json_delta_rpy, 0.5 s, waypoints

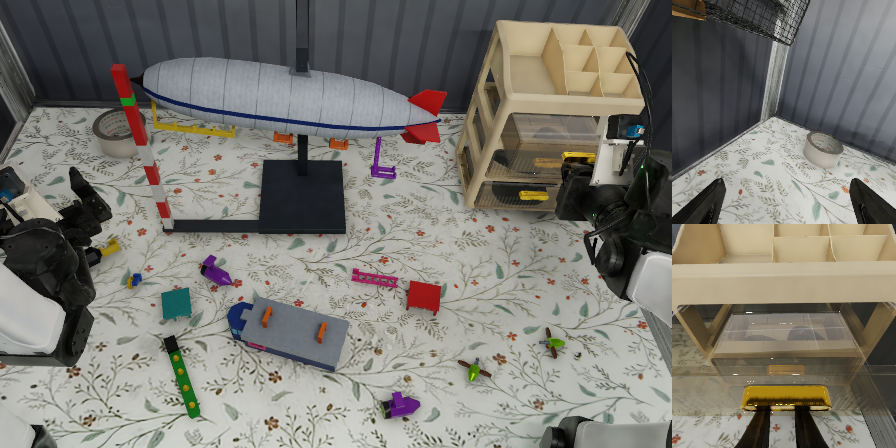R 389 -391 189, 95 -3 -31, -4 -100 -2, 15. L 376 368 152, 90 44 3, 42 -89 19, 88. Camera -122 2 696, 63 -6 -78, -4 -100 5

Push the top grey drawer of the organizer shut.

{"right": {"position": {"x": 32.2, "y": -4.0, "z": 21.6}, "rotation": {"roll": -1.1, "pitch": -3.4, "yaw": -0.6}, "grip": 0.16}, "left": {"position": {"x": -0.1, "y": 0.0, "z": 0.2}}}
